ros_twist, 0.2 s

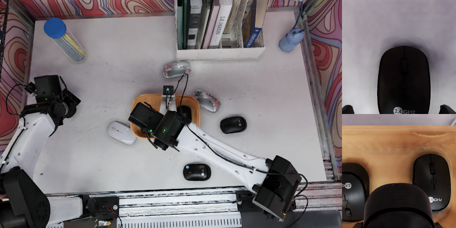R 276 18 103, 34 -4 -94, -7 -100 2, 59. L 348 405 52, 27 36 -89, 76 -65 -3, 83. Camera 131 17 834, 22 -1 -97, -4 -100 0

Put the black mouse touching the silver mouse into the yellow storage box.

right_twist: {linear: {x: 0.032, y: 0.009, z: -0.112}, angular: {x: 0.00, y: 0.00, z: -0.01}}
right_gripper: {position: 0.018}
left_twist: {linear: {x: 0.033, y: 0.029, z: -0.069}, angular: {x: 0.01, y: -0.07, z: 0.00}}
left_gripper: {position: 0.084}
